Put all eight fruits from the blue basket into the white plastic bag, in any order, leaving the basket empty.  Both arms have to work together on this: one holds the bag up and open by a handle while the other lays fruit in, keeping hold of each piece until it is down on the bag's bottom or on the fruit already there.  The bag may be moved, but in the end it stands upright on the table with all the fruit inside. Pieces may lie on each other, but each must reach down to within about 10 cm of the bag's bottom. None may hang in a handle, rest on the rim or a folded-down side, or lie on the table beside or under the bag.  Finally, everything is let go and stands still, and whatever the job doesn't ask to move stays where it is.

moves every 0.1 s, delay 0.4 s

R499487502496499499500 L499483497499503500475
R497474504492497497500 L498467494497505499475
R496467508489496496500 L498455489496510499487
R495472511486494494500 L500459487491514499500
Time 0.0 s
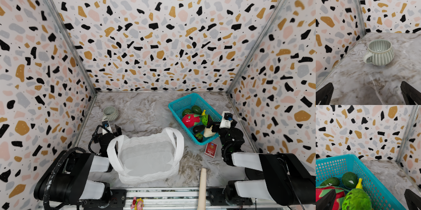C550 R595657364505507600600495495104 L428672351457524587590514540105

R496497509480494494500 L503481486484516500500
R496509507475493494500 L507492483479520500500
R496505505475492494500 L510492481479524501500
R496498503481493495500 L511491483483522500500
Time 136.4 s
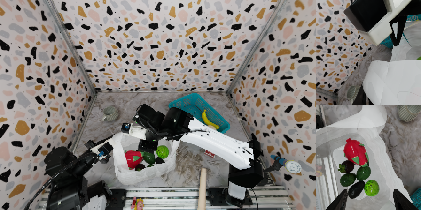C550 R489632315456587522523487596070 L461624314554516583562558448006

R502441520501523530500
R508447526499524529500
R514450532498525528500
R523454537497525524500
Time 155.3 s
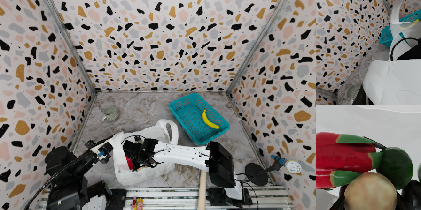C550 R485682305483597515592511537068 L460624314554517583563558448006

R501418514507497512500 L503499499
R501425514508497511500 L502499499
R500412514510496516500 L501499499
R501428514509498513500 L501499499
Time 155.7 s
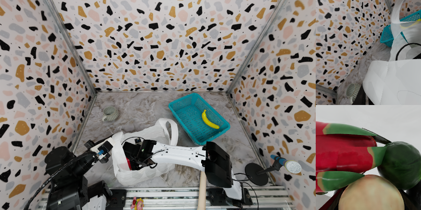C550 R485684303486598510592509537082 L460624315552517583564557448006

R498414514511497518500
R497424514510498516500 L502501500
R496411513513498519500 L501502500
R495422511512498517500
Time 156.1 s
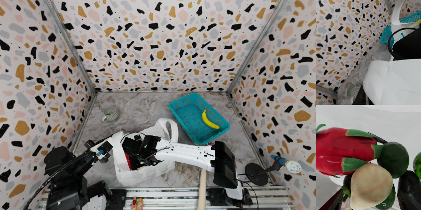C550 R486673304481598511591513540082 L460623315553517583564557448006

R498413511513498519500
R502429509512499515500
R503418510514499517500
R504429510513500514500
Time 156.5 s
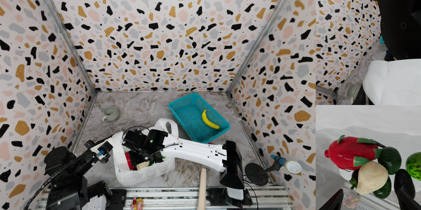C550 R484660306472595514589520542082 L460624314553517583563558448006

R504415512515500518500
R506427511513500515500
R507415514517500519500
R508426514515501516500
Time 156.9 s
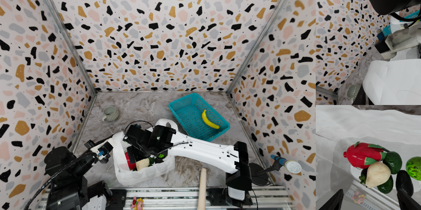C550 R483650306463591517586526544082 L460624314553517583563558448006

R508413517518501520500
R507423516516502518500
R509414523520502521500
R509424521518503519500
